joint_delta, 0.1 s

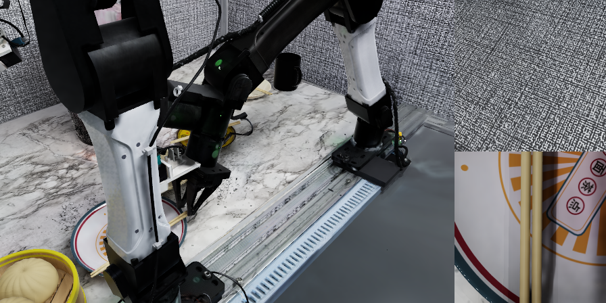R joints 72 116 80 -31 -8 -16, 124 145 48, 0 41 -91, 100 -1 0, 23. L joints 1 89 98 -63 -35 105, 367 412 326, 48 59 -65, -87 20 -46, 34. Camera -282 464 516, 57 -60 -57, -72 -69 0

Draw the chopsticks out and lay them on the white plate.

R499488501473498499501 L500500500500500500499
